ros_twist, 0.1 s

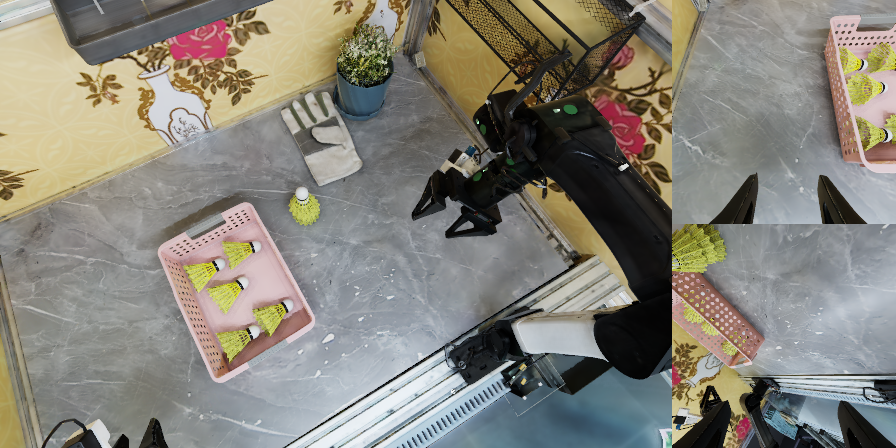R 250 -257 193, 4 59 -81, -62 -62 -48, 77. L 185 304 172, 74 0 -67, 0 -100 0, 45. Camera 155 -3 754, 29 -17 -94, -48 -88 1

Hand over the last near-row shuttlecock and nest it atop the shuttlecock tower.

finished: true
